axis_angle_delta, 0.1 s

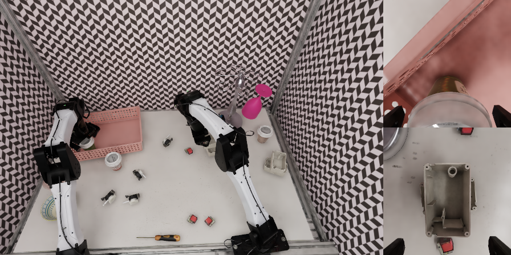R 436 -170 116, 7 -32 -94, -100 -6 -5, 89. L 514 375 62, 10 14 -98, 80 -60 -1, 92. Camera -147 -36 874, 64 -9 -76, -14 -99 0

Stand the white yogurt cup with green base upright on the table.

right position: 0.0 0.0 0.0; rotation: -0.85 -0.51 0.10 0.1; gripper: 8.9
left position: 0.1 0.0 0.3; rotation: -0.33 -0.95 0.00 0.7; gripper: 8.3
